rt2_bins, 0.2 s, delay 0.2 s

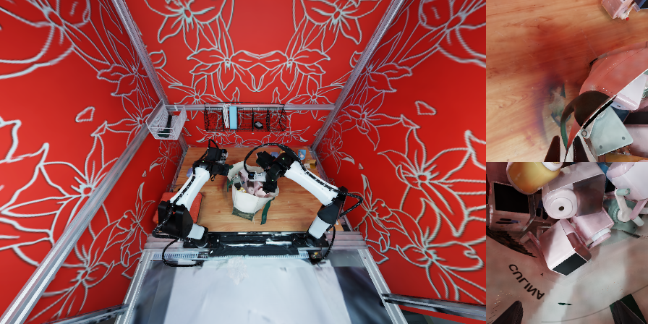R 240 -58 215, 16 9 -98, 98 -15 14, 75. L 354 180 198, 51 -29 -81, -32 -94 13, 10. Camera -149 80 879, 64 -1 -77, -1 -100 1

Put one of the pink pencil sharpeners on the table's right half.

0 128 129 116 111 123 158 44 128 128 128 128 128 128 255
